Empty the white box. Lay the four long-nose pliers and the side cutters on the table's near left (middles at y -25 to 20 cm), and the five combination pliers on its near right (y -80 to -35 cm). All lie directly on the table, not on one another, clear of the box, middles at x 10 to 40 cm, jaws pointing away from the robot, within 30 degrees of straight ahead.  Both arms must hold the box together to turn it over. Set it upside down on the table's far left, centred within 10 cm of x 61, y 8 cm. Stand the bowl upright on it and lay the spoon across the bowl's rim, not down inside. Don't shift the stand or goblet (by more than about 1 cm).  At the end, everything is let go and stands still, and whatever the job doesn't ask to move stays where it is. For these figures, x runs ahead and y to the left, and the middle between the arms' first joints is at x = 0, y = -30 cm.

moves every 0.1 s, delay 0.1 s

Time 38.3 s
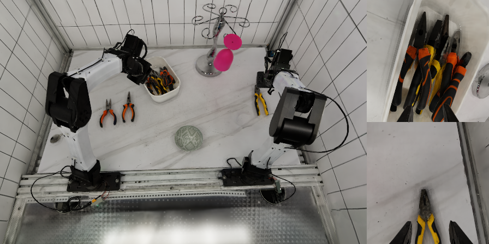C562 R595683400516578561599487490039 L462684405525587542555451568030

hold
hold
hold
hold
L501503502500499502500
L503506504500498505500
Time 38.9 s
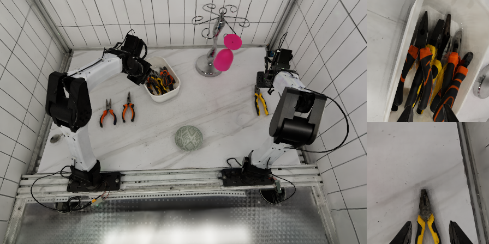C562 R595683400516578561599487490039 L462685405525588541555452568030

L506515508500498507500
L505524511500497510500
L502529513500496509500
L499530515500496507500
L498522514502496505500
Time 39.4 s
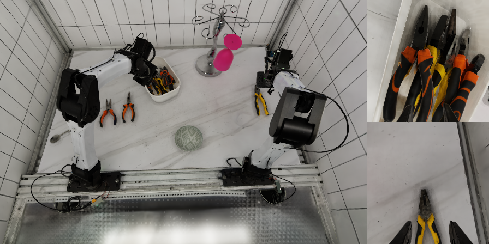C562 R595683400516578561599487490039 L465694407518591537558459570030

L499514515504497503500
L499505513504498501500
L499501511504498501500
L499499509504498501500
L498499507504498501500
